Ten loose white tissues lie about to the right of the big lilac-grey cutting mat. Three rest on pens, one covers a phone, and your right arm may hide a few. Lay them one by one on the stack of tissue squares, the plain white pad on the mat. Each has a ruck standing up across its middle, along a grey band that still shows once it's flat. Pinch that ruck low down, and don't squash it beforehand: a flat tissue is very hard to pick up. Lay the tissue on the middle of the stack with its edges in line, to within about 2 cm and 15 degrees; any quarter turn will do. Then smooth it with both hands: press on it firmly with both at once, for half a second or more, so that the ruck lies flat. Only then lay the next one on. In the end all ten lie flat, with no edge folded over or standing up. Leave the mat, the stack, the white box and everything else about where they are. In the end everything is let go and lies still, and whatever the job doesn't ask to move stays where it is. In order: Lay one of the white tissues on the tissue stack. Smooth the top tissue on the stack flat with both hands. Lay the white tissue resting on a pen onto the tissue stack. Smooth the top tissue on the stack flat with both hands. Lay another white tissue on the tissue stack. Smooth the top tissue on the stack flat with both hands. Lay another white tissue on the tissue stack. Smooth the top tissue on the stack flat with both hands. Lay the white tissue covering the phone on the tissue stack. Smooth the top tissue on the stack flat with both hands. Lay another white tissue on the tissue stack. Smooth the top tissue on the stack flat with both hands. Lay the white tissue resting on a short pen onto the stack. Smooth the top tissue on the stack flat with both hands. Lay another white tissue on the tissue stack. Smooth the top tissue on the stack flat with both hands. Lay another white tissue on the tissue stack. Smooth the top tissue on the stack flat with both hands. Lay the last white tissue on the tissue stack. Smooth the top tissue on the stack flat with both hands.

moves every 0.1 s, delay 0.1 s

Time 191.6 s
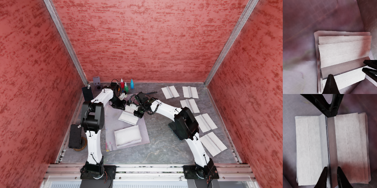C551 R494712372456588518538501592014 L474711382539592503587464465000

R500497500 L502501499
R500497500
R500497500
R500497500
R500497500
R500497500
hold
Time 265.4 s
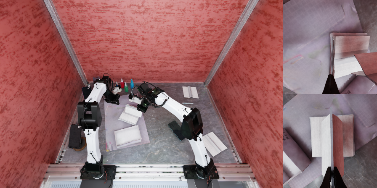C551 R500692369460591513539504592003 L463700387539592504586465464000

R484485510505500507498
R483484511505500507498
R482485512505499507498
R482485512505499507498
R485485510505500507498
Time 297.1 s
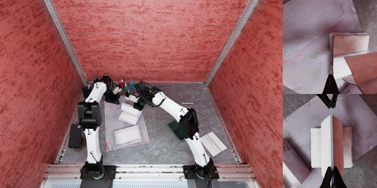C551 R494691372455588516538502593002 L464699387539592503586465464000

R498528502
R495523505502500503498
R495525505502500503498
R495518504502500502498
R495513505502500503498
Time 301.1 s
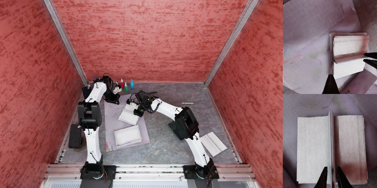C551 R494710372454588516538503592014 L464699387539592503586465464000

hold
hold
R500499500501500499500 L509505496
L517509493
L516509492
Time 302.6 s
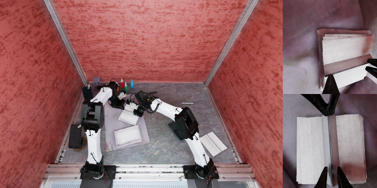C551 R494710372456588518538501592014 L472710382539592500587463466000

L507496501504500500500
R500498500 L505494501503500500500
R499497500 L504492502504500500500
R500497500 L503492501503500500500
R500497500 L503492501503500500500
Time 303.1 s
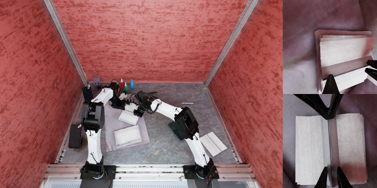C551 R494710372456588518538500592014 L474711382539592501587464466000

R500497500 L503492500
R500497500 L503493500
R500497501 L502495500
R500497501
R500497500
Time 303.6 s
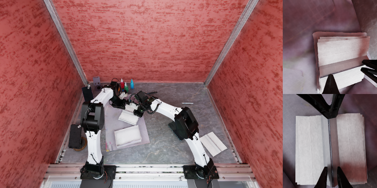C551 R494710372456588518538500592014 L475708382539592503587465465000

R500497500
R499497500
R500497500
hold
hold
hold
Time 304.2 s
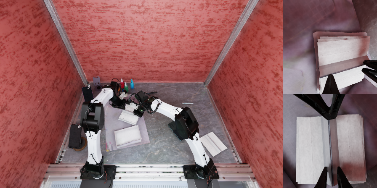C551 R494710372456588518538500592014 L475709382539592503587465465000

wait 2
R500502500500500500494 L499505499
R500503500500500500494 L499510497
R500507500 L499515497
R500510500 L499516500
R500512500 L499514503
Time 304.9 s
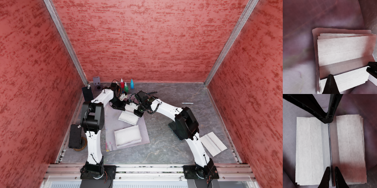C551 R494710372456588518538500592006 L474712380539592502587464465000

R499512501 L499514503
R499510501 L499512502
R500512500 L499511500499501501500
R501515499500500499500 L499511499
R502516499499500498500 L498513498
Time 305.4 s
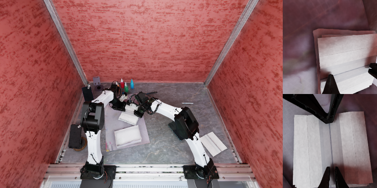C551 R494712372456588518538500592006 L474714381539592504587465464000

R501515499 L498515497
R502516499499500497500 L498516497497501501500
R503518498499500497500 L498516496497501501500
R503518498498500497500 L498516496497501501500
R503517498498500497500 L498516496497501501500
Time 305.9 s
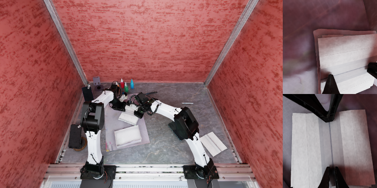C551 R494713372456588519538499592006 L474715381539592504587465464000

R503517498498500497500 L498516496497501501500
R503517498498500497500 L498516496497501501500
R503517498498500497500 L498516496497501501500
R503517498498500497500 L498515496497501501500
R503516498498500497500 L498515496497501501500
R503516498498500497500 L498515496497501501500
R504516497498500497500 L498515496497501501500
R504515497498500497500 L498516496497501501500
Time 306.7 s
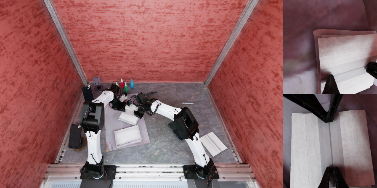C551 R494713372456588520538499592006 L474715381539592504587465464000

R503514497497500497500 L498516496496501501500
R503514496497500497500 L498516496496501501500
R503514496497500497500 L498516496497501501500
R503514496497500497500 L498516496497501501500
R504514496497500497500 L498516496497501501500
R503513496497500497500 L498516496496501501500
R503513496497500497500 L498516496496501501500
R503514496497500497500 L498516496497501501500
R503514496497500498500 L498516496497501501500
R503514496497500497500 L498516496496501501500
R502501498498500499500 L499503498498501501500
R501488500498500501500 L500490499499500500500
R502464500498502500500 L499469500
R502441500499504500500 L498449500
R510430498499506501506 L491447506
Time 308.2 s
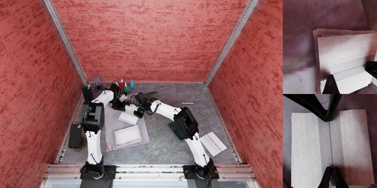C551 R494712372457588519539499592006 L474712381539592503587465465000

R517428497501508503506 L484456506
R525431492500509502500 L479469503
R533438491502509504500 L474482503
R542449491502509504500 L473492505
R550462491502509504500 L475502506497502500500
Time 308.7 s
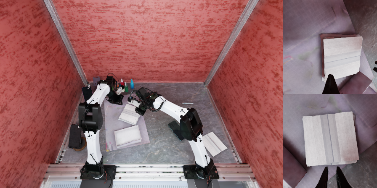C551 R500699369461590519544500590011 L469697385539592507587466464000

R536466498504507505500 L482507504496502500500
R531467500505507507508 L490506501496502499500
R530466500507506508508 L496502500498502499500
R537467497507507508500
R528465501507505508500
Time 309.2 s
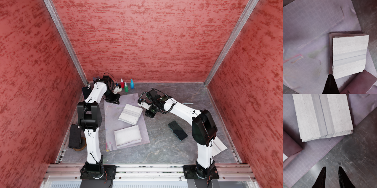C551 R518699364466592519551502586018 L464699387538592505587466464000

R527464502508505508500 L498500501
R528467501508505508500
R537472495506505507500
R528470499507504507500
R527470500507503507507
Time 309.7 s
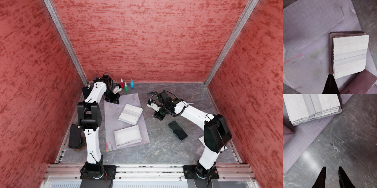C551 R533698361468592522559501581018 L463699387538592505587466463000

R528472497507502507507
R536475494506503507500 L502499500
R528474496506503507500 L502499501
R526474497507502507505
R528476496507502506505
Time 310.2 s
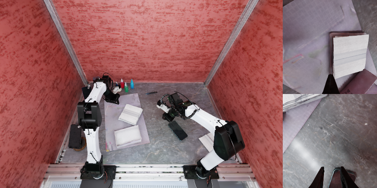C551 R547698358469592525564501577026 L463699387539592504586465464000

R536478493506503506500
R528477496506502505500
R527477494506501505500
R529480491505501505500
R538483487504503505500
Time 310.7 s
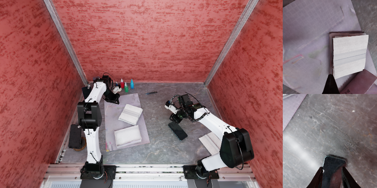C551 R561697356469591529568500573029 L463699387539592504586465463000

R528482490504502504500
R526482489504501504507
R528484488504500504507
R537486485503502504500
R528485488504501504500
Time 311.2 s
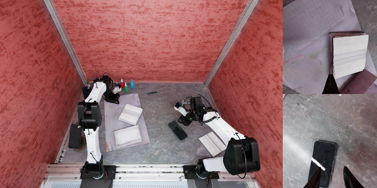C551 R576697353471591531573500568035 L463699387539592504586465463000

R525485487504499504500
R527486485504499504500
R535486483504501504500
R525486486504500503500
R521487484504499503507
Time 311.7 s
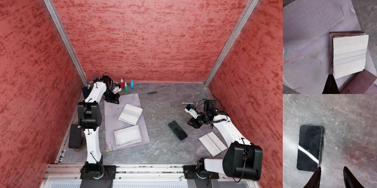C551 R592697349473591533578500563035 L463699387539592504586465463000

R523488481504499503507
R531489477504501503500
R522488482504500503500
R518489480504499503505
R519490477504500503505
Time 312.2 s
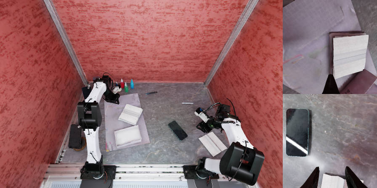C551 R605698343475591534581500559042 L463699387539592504586465463000

R526492472504502503500
R518490478504501503500
R513491477505500502505
R513492473505500502505
R518494467504502502500
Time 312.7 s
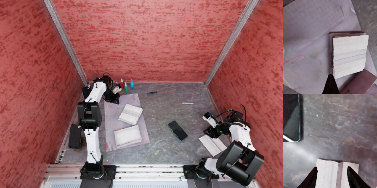C551 R617700334477591535584500554048 L463699387539592504586465463000

R512492475504501502500
R509493475505499502500
R510495472505499503500
R513497468504501503500
R507496475504500503500
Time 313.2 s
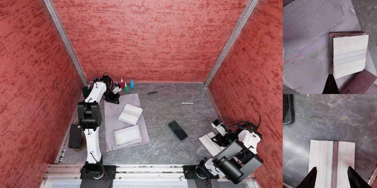C551 R627702323480591537588499548049 L463699387539592504586465463000

R501499481504498503505
R499500485504498503505
R499502487504499503500
R499500490504499502500
R500498493504499502500
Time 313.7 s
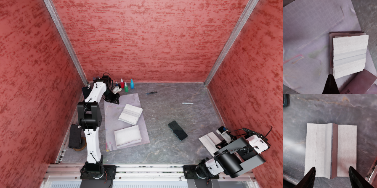C551 R632706314480591537588501547054 L463699387539592504586465463000

R501497495504500501500
R501497496504500501500
R500496496504500500500
R500496496504501501500
R500496496504501501500
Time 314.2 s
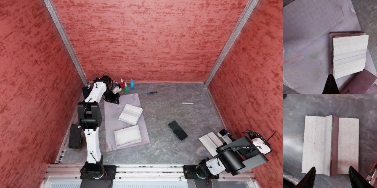C551 R634708311479590537588501548054 L463699387539592504586465463000

R499495497504501501500
R497493500504501501500
R496491501504501501500
R496491502504501501500
R495490502503501501500
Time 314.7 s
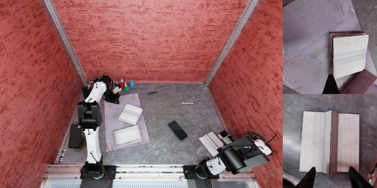C551 R635710310479590538588500548054 L463699387539592504586465463000

R495491502503501502500
R495491502503501502500
R496492501503501501500
R497493501
R498495501
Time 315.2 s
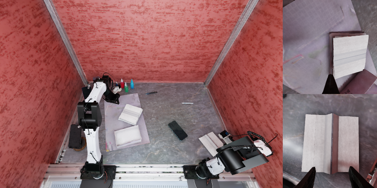C551 R634708310479589540588500547054 L463699387539592504586465463000

R499498501
hold
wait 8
R498506506503501501500
R495512511505502503500
R493516514507503504500
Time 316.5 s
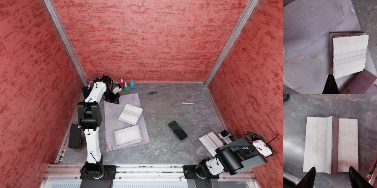C551 R634707311479588542588499547054 L463699387539592504586465463000

R491517513506504505500
R494515510505503503500
R497513508503503502500
R497514506502502502500
R496514505
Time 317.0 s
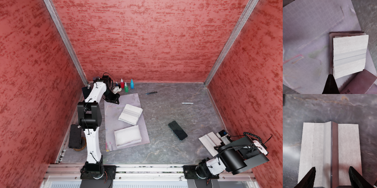C551 R632712314477585547589499545054 L463699387539592504586465463000

R495514504
R495513504
R495511503
R495509502
R495507501
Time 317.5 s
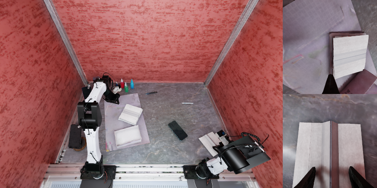C551 R632715316478585547590499545054 L463699387539592504586465463000

R495506501
R494505501
R494505500
R495504500
R497503500
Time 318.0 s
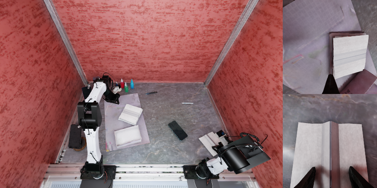C551 R631716316477585548590499544054 L463699387539592504586465463000

R498502499
R499502499
R499502498
R499502498
R499502498
R499502498
R499502498
R499502498
R499502498
R499502498
R499501498499500500460
